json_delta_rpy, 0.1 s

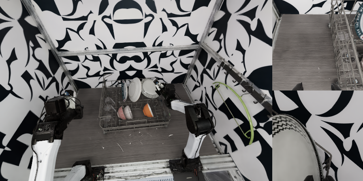R 546 -213 212, 96 24 -15, 28 -79 55, 11. L 272 312 328, 81 0 -59, -1 -100 0, 29. Camera -125 10 862, 68 -5 -73, -8 -100 -1

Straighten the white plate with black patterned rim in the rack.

{"right": {"position": {"x": 0.0, "y": -0.6, "z": -0.5}, "rotation": {"roll": 0.1, "pitch": -0.1, "yaw": -0.2}, "grip": 0.04}, "left": {"grip": 0.35}}
